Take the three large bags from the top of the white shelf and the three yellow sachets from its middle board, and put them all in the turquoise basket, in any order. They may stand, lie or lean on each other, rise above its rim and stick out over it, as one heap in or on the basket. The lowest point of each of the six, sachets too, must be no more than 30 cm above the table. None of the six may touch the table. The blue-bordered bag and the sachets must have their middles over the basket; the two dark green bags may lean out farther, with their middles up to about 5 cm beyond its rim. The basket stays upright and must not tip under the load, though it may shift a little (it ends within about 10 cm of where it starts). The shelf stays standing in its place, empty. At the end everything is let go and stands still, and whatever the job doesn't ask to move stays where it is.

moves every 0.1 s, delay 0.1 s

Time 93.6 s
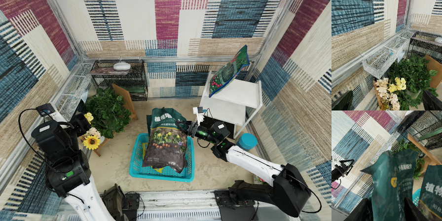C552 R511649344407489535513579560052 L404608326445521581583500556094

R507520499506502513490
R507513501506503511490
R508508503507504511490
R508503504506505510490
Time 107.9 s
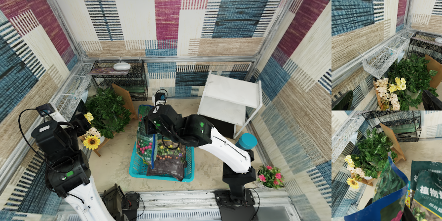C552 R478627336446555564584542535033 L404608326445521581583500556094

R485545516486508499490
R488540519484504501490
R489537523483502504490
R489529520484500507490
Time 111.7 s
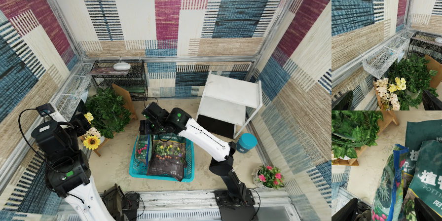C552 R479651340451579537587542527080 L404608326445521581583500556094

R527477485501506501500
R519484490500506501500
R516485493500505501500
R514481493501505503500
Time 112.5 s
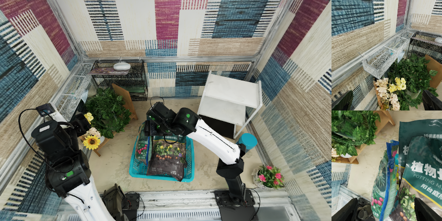C552 R484647336452579539588541524080 L404608326445521581583500556094

R506493499
hold
R499505500
R498506500
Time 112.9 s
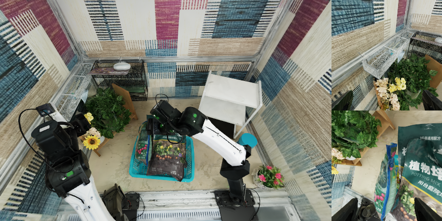C552 R486644336452578540587543523080 L404608326445521581583500556094

R498504500
R498502500
R498501500
R498501500
R498501500
R498501500
R498501500
hold
R498501500
R498501501
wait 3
R503501502500500499490
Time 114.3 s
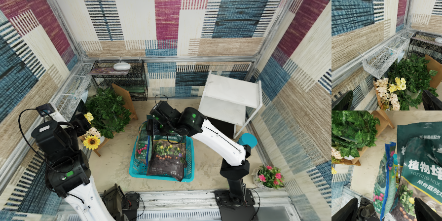C552 R486644336452578540588542523080 L404608326445521581583500556094

R508501504501500498490
R522502509502501497470
R536503514504502495475
R555499518508503495461
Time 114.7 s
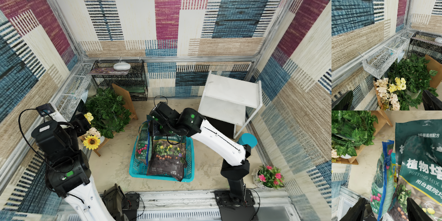C552 R489650337458582538590537522047 L404608326445521581583500556094

R567488523512504498473
R573487524516505499475
R573491526518505500488
R571502525518506498493
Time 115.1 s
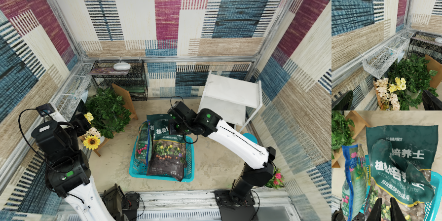C552 R512652342464581547593530519008 L404608326445521581583500556094

R570510526518507497500
R570515525520509496500
R572517525521510496500
R574518523523512496500
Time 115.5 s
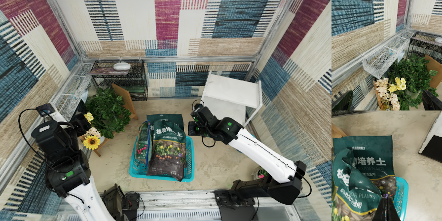C552 R537662348475576560597522512005 L404608326445521581583500556094

R575518523524514495500
R576519520526515494500
R576520517526517492500
R577518515526519491500
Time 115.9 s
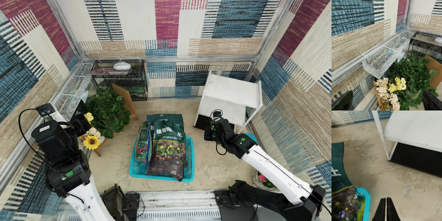C552 R563675352492566575599514498005 L404608326445521581583500556094

R576514515526520490500
R575509515524521489500
R574505514523522488500
R569500511521520488500
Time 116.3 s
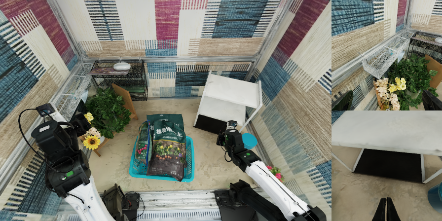C552 R589687354518552583597505476005 L404608326445521581583500556094

R565497508519519488500
R553493508517515490500
R543493510515511491500
R529493514512506493500
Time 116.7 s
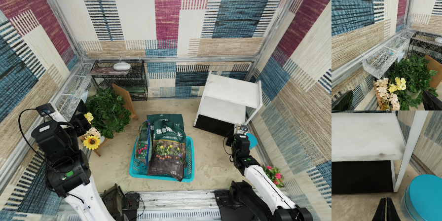C552 R608691355539541583591499458005 L404608326445521581583500556094

R520494516510503495500
R511492518508500497500
R509490517508499498500
R507489516508498499500
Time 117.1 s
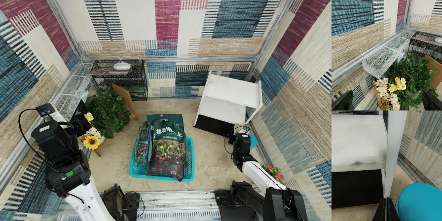C552 R613694360544538581589497454005 L404608326445521581583500556094

R507487516507498499500
R506484517507498499500
R506482518507498499500
R505482518507498499500
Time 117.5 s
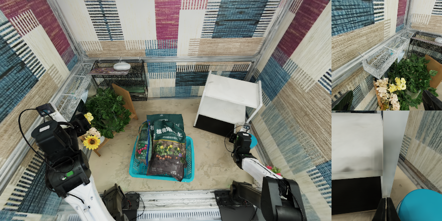C552 R616695363544538581589497454005 L404608326445521581583500556094

R506484516507498499500
R506484516506498499500
R508483518507498499500
R507482518507498498500
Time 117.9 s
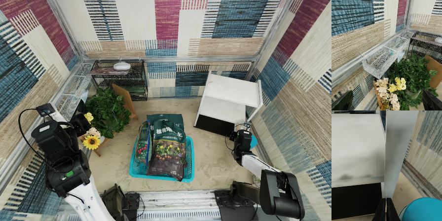C552 R617696366544538581588497453005 L404608326445521581583500556094

R506482517507498498500
R504482514507498498500
R503481511507498499500
R501481510507498499500
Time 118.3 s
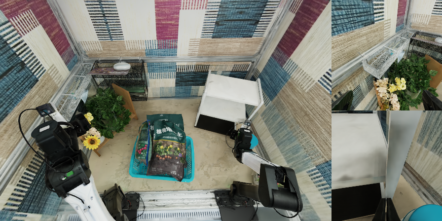C552 R619696368544538581588497453005 L404608326445521581583500556094

R501481509507498499500
R501481509507498499500
R501481509507498499500
R501481509507498499500
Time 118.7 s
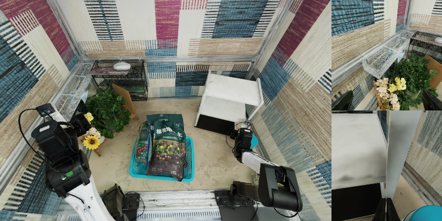C552 R619696368544538581589497454005 L404608326445521581583500556094

R500482508507499499500
R500484506506499499500
R500486505505499499500
R500487505505499499500
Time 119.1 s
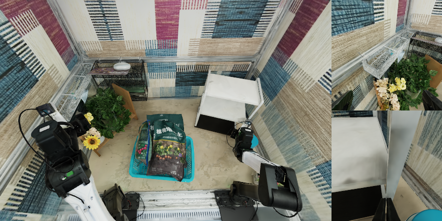C552 R619695369543537582589498454005 L404608326445521581583500556094

R500488505505499499500
R497488499505500499500
R494489494504500499500
R488486483503500499521
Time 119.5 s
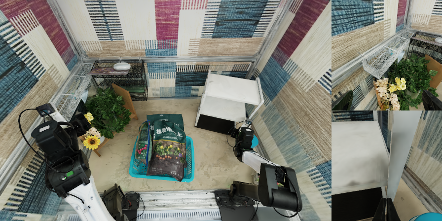C552 R619692370543534584589499455005 L404608326445521581583500556094

R484487472501501500521
R483495464496501501538
R487508459490503501527
R494526463484505502523
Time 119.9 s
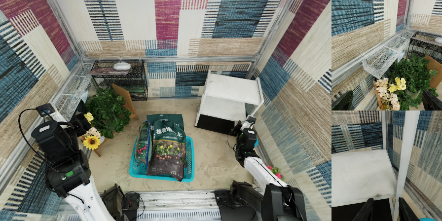C552 R613673365540517590591504459051 L404608326445521581583500556094

R498537469481505502510
R503544477480505502505
R504543482482505502500
R503539486485505502500
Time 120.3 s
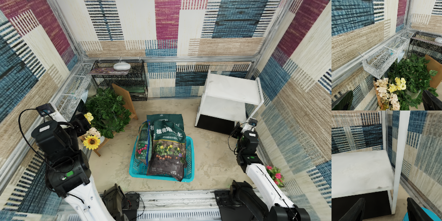C552 R611674361540522589591502458060 L404608326445521581583500556094

R503534487487504502500
R503532488488504502500
R504532488488504502500
R503529489489503502500
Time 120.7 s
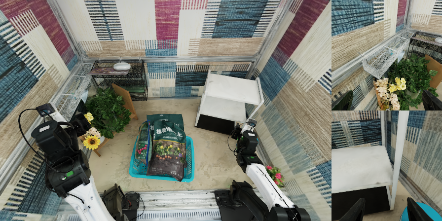C552 R612676360542525587590501456060 L404608326445521581583500556094

R502525490491502501500
R501519493493501501500
R500510496496501500500
R500503499
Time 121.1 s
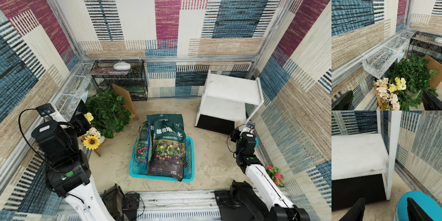C552 R612683357543533584589499455060 L404608326445521581583500556094

hold
hold
hold
hold
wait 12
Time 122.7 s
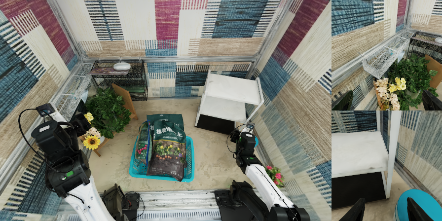C552 R612683357544533584589498454060 L404608326445521581583500556094

hold
hold
hold
hold
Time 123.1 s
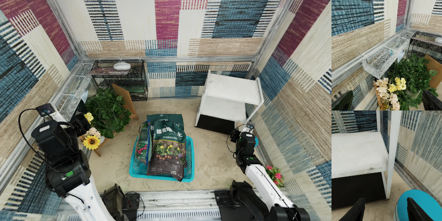C552 R612683357544532584589498454060 L404608326445521581583500556094

done
